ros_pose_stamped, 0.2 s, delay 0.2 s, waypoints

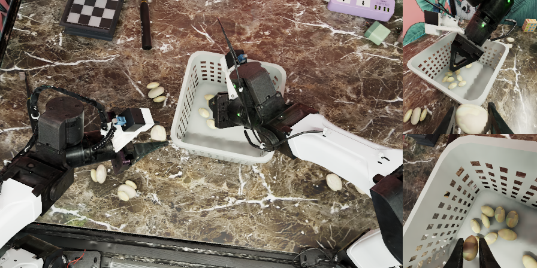R 335 -38 88, 48 49 -73, 28 -87 -40, 17. L 239 82 163, 33 -85 -41, -94 -34 -5, 37. Camera -10 -7 883, 33 0 -94, -1 -100 -1
right_pose: {position: {x: 0.3350, y: -0.0379, z: 0.0883}, orientation: {x: -0.926, y: -0.080, z: -0.279, w: 0.241}}
right_gripper: {position: 0.0171}
left_pose: {position: {x: 0.2387, y: 0.0824, z: 0.1627}, orientation: {x: 0.677, y: -0.493, z: 0.457, w: 0.298}}
left_gripper: {position: 0.0368}

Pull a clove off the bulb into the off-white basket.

right_pose: {position: {x: 0.3434, y: -0.0429, z: 0.0422}, orientation: {x: -0.928, y: -0.080, z: -0.296, w: 0.211}}
right_gripper: {position: 0.0000}
left_pose: {position: {x: 0.2354, y: 0.0854, z: 0.1578}, orientation: {x: 0.820, y: -0.195, z: 0.300, w: 0.447}}
left_gripper: {position: 0.0000}
